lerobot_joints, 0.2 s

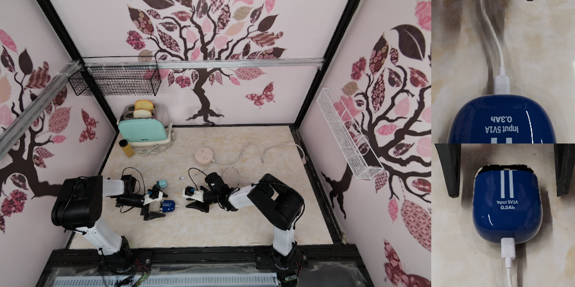R joints 46 106 42 27 -37 -25, 216 69 53, 1 87 -48, 100 0 1, 27. L joints 7 100 36 -36 58 102, 218 189 24, 2 -85 -53, -100 -1 -1, 87. Camera -123 -56 869, 64 0 -77, -2 -100 -1
{"right_j1.pos": 46.4, "right_j2.pos": 105.8, "right_j3.pos": 41.9, "right_j4.pos": 26.7, "right_j5.pos": -36.6, "right_j6.pos": -25.0, "right_grip.pos": 30, "left_j1.pos": 7.4, "left_j2.pos": 100.0, "left_j3.pos": 36.5, "left_j4.pos": -35.6, "left_j5.pos": 58.2, "left_j6.pos": 101.5, "left_grip.pos": 97}

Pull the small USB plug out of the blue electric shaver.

{"right_j1.pos": 46.3, "right_j2.pos": 106.1, "right_j3.pos": 41.6, "right_j4.pos": 27.3, "right_j5.pos": -36.5, "right_j6.pos": -24.7, "right_grip.pos": 31, "left_j1.pos": 4.7, "left_j2.pos": 99.3, "left_j3.pos": 34.7, "left_j4.pos": -30.4, "left_j5.pos": 57.8, "left_j6.pos": 96.3, "left_grip.pos": 97}
